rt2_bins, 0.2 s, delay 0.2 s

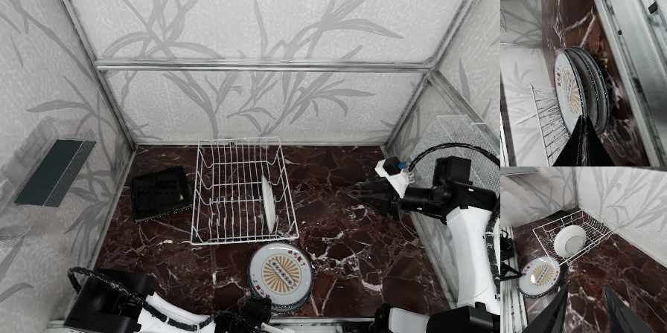R 283 -250 296, 49 72 -49, 82 -57 -1, 47. L 73 9 58, 66 -49 -56, -50 28 -82, 4. Camera -117 65 882, 64 -1 -77, 0 -100 1

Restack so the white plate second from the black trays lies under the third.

0 128 128 128 128 128 128 127 128 128 129 127 128 128 255
